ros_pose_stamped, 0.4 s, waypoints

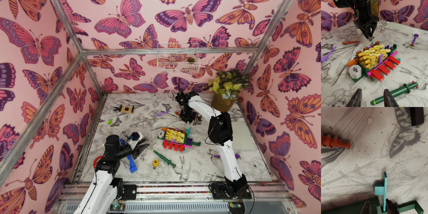R 403 -123 70, -3 -16 -99, -37 -91 16, 18. L 208 151 174, 49 -82 -29, -85 -52 2, 32. Camera -120 61 885, 63 1 -78, -1 -100 -2
right_pose: {position: {x: 0.4031, y: -0.1225, z: 0.0701}, orientation: {x: 0.978, y: -0.191, z: -0.001, w: 0.082}}
right_gripper: {position: 0.0181}
left_pose: {position: {x: 0.2077, y: 0.1508, z: 0.1739}, orientation: {x: 0.704, y: -0.387, z: 0.516, w: 0.299}}
left_gripper: {position: 0.0320}

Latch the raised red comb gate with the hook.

right_pose: {position: {x: 0.3969, y: -0.1329, z: 0.0676}, orientation: {x: 0.975, y: -0.196, z: -0.018, w: 0.099}}
right_gripper: {position: 0.0178}
left_pose: {position: {x: 0.2043, y: 0.1490, z: 0.1806}, orientation: {x: 0.693, y: -0.398, z: 0.519, w: 0.302}}
left_gripper: {position: 0.0313}
